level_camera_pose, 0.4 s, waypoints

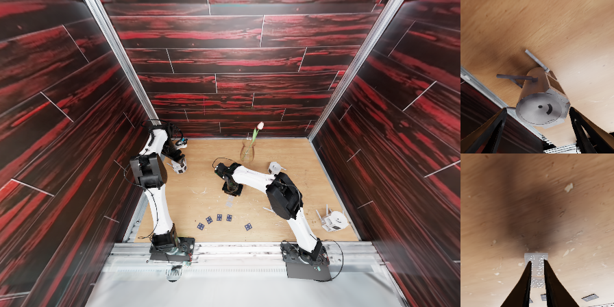R 10 776 323, 1 100 -1, 94 -1 -34, 20. L -343 694 510, 0 100 0, 85 0 -52, 93. Camera 795, 0 78 63, 100 1 0
R502694331501600499594499466020 L414673378500600500585500448093

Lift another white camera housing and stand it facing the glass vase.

R502695331500600499594499466019 L414680377499600500585500447094
